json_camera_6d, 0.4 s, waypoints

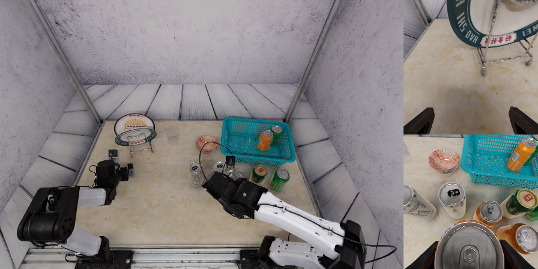R 104 179 760, 8 -11 99, 100 0 -8, 66. L -390 150 958, -12 -31 94, 99 -5 12, 88. Camera 884, -1 -66 -75
{"right": {"position": [0.104, 0.179, 0.760], "rotation": [-0.004, -0.994, -0.108, 0.997, 0.004, -0.081], "gripper": 0.066}, "left": {"position": [-0.390, 0.150, 0.958], "rotation": [-0.006, -0.948, -0.317, 0.992, -0.045, 0.115], "gripper": 0.088}}

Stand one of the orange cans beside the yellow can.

{"right": {"position": [0.095, 0.205, 0.806], "rotation": [-0.008, -0.982, -0.191, 0.999, -0.015, 0.035], "gripper": 0.025}, "left": {"position": [-0.390, 0.149, 0.958], "rotation": [-0.006, -0.948, -0.318, 0.992, -0.045, 0.116], "gripper": 0.088}}
